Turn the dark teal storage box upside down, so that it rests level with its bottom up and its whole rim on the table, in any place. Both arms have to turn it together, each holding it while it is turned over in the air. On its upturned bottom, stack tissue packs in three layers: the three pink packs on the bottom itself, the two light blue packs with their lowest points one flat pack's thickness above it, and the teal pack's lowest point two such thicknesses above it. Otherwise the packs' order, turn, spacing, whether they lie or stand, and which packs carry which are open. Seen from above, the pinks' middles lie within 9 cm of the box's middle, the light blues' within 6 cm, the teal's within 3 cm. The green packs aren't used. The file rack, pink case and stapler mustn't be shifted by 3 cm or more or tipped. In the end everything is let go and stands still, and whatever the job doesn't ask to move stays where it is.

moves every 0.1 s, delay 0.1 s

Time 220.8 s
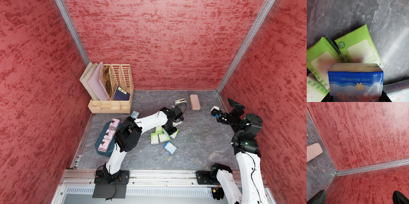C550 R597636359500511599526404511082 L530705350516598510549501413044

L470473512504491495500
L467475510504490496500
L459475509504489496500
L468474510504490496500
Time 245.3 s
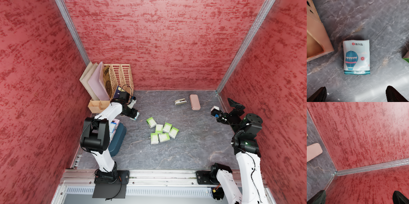C550 R597636359500511599526404511082 L461700383514593534590502457074

L503512506
L503509506
L503508505
L503508505
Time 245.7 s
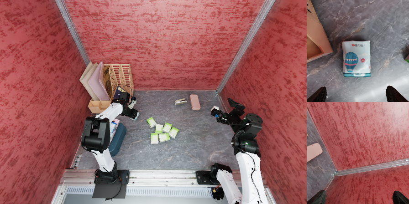C550 R597636359500511599526404511082 L461701383514593535590502457074

L502508504
L501507504
L500504503
L500501502
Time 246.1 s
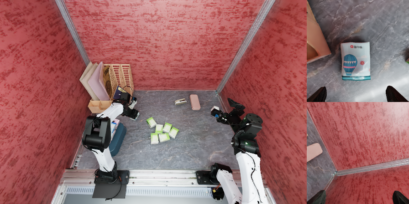C550 R597636359500511599526404511082 L462703384514593534590502457074

hold
hold
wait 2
L501513506
L503526513501498501500
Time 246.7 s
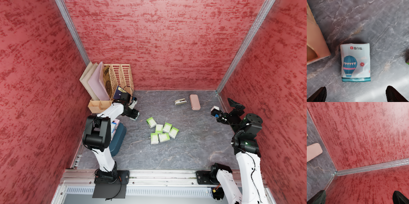C550 R597636359500511599526404511082 L462703385514593535590502457074

L504527513
L504531514
L504531516
L503522514
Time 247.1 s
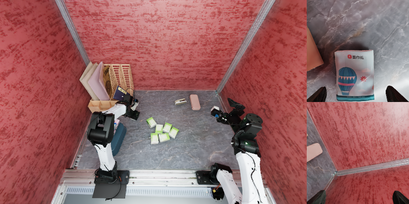C550 R597636359500511599526404511082 L463713388513593534590503457074

L502516510
L502508508
L502504507
L501503504
